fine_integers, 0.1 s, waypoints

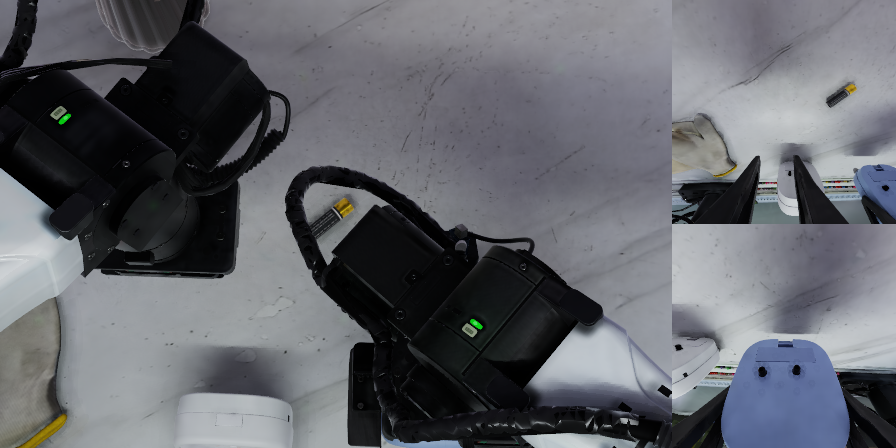R 137 -77 92, -24 3 -97, 1 -100 -3, 91. L 258 122 111, 0 -1 -100, 0 -100 1, 35. Camera 154 0 753, 19 1 -98, 4 -100 0
13737,-7745,9210,-30881,-221,3767,9072,25792,12159,11126,31303,1,34,3503

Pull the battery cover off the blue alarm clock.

16400,-7489,9161,-31037,500,-1008,7798,25810,12133,11173,31292,-49,-162,3470
